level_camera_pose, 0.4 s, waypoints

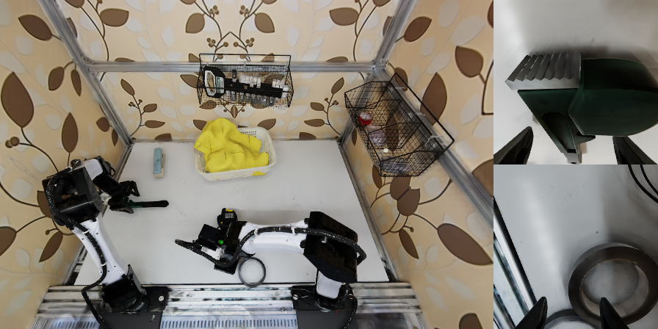R -71 809 231, -18 98 5, 25 0 97, 49. L -483 839 477, 31 95 -2, -1 2 100, 77. Camera 859, 0 77 63, 100 0 0
R482702308482598505525500597049 L379710369531595498499502600077

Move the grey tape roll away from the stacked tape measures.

R482710308483598504525500597049 L378699373524597500508498600078
